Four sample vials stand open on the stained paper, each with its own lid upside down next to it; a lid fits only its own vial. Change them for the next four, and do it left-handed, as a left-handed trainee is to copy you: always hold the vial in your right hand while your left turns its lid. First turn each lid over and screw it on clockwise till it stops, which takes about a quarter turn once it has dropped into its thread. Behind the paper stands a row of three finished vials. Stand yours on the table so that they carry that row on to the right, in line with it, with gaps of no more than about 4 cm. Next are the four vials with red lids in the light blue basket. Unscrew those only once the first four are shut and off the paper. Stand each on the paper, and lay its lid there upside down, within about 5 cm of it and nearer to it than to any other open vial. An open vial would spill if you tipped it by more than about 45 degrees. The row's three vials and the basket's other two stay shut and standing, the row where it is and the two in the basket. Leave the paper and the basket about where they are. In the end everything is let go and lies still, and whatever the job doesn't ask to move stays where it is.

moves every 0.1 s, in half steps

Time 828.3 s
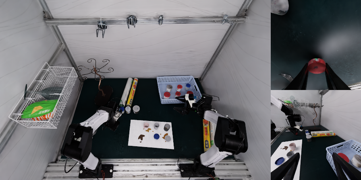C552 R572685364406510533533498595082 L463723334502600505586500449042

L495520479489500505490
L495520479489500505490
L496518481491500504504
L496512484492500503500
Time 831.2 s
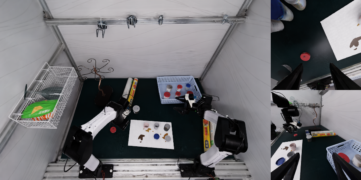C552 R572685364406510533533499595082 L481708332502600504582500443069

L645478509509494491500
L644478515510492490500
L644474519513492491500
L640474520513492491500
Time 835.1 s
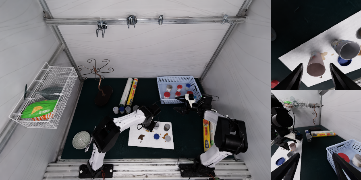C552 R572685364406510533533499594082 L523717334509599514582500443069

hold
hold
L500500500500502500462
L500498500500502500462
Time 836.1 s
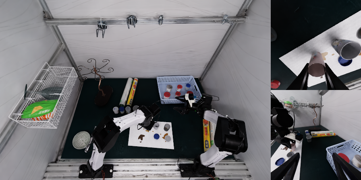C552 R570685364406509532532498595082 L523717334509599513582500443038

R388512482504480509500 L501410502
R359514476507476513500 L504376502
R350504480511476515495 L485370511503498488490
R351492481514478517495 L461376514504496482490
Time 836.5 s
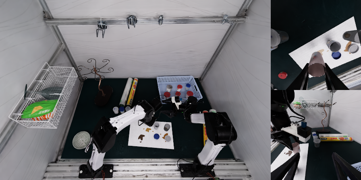C552 R547691360401505515515502599080 L523703337511598515582499443038

R354484482517480517494 L419398531504494465504
R354482482517480520500 L397410552507494451500
R357478487518482522500 L387430562510494439490
R360482487515482521500 L400438570514498431490
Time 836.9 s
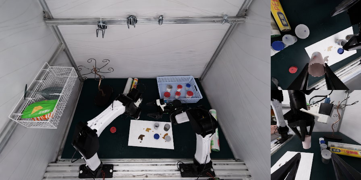C552 R521693355400497498498497600076 L501693345527594518587484454038

R395484491512488516500 L444448555514506438504
R426484496509494513500 L478452541516512447500
R467484502506502508500 L512458521515516462490
R489490508503506508500 L527462503513516473490
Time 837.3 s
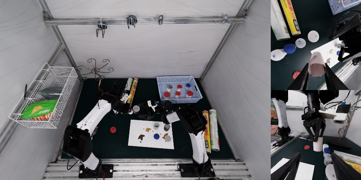C552 R509692353401493490491492599076 L492691352545587521583468455038

R499494508501506504500 L527462500512512482504
R501496509501506504500 L522466499511510487500
R501496509 L518468497509508489490
R500496507 L516468498510506490490
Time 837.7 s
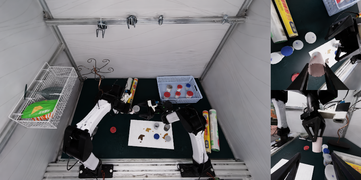C552 R509691354401491491492492599076 L494689352549585521581465452038

R501496504 L513472501509504491504
R501498504 L510480500505502494500
L506492501502502496490
hold
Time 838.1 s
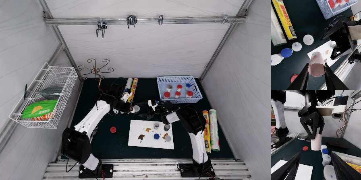C552 R509691354401490493494492599076 L495686352552582523579464450038

L501502502500500500504
hold
L498502501501500502490
R484506499
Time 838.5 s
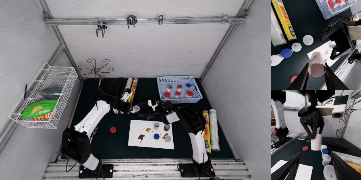C552 R509691354401490493494492599076 L495686352553582523578464449038

R470508499 L498502501498500501504
R454508501
R442506498 L500502500498500501490
R442504498
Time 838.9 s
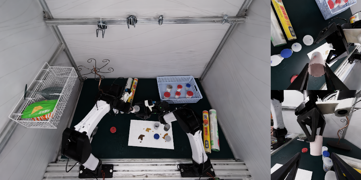C552 R502691354401490492493492599076 L495686352553582523578464449038

R446502500 L500502500498500501504
R460502502
R470504502 L500502500498500501490
R482506503
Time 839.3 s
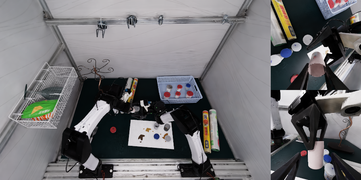C552 R496691354401490493493492599076 L495686352552582523578464450038

R490506503 L500502503500500500504
R494506502
R494502499 L500502503501500502490
R496502498
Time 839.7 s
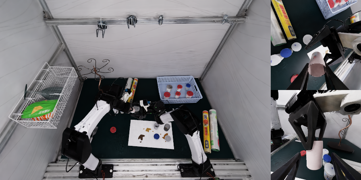C552 R496691354401490494494493600076 L495686352552582523578464449038

R496502498 L500500503500498500504
R496500498
L500500503500498500490
hold
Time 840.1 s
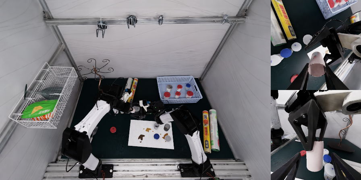C552 R495692354401491493494492599076 L495686352552582523578464449038

L501500502500498500504
hold
R502500499500498500460 L500498500500498500490
R502500499500498500460 L500498500
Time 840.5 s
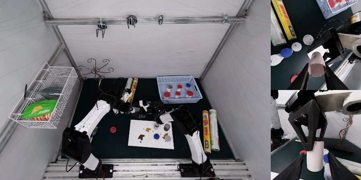C552 R495692354401491493494492599048 L495686352552582523579464450038

R502500499500498500465 L500498500502500499504
R500500500500500500485
R500500500500500500488 L500500497500500500490
R500500500500500500488
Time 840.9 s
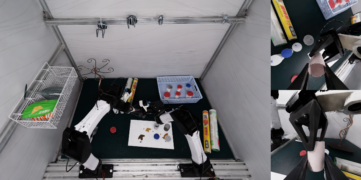C552 R495692354401491493494492599036 L495686352552582523579465450038

R501500502500500500488 L500500497500500500504
L500500497500500500540
L500500497500500500540
L500500497500502500527
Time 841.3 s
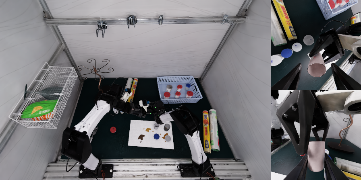C552 R495692354401491493494492599036 L495686352552582523579464450077

hold
hold
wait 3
L493488497
L487476495
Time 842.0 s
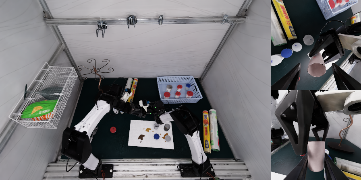C552 R495692354401491493494492599036 L495686352552583523579465450080

L473462490498496501500
L461448486497492502500
L429458467489472508500
L404476448479454515500
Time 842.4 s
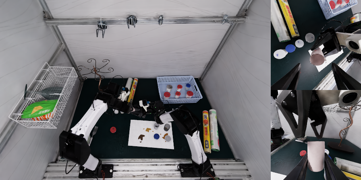C552 R495692354401491493494492599036 L490681350549584524582465455080

L376510424466430525500
L356540406453412531500
L361580410444400535500
L374598421441394538500
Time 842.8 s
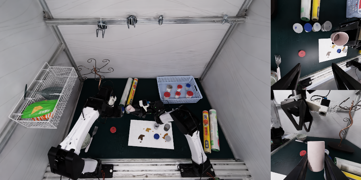C552 R495692354401491493494492599036 L472684338529593523596471495080

L410626447441394538495
L437644467444394538495
L460626485457412533500
L473602493468430528500
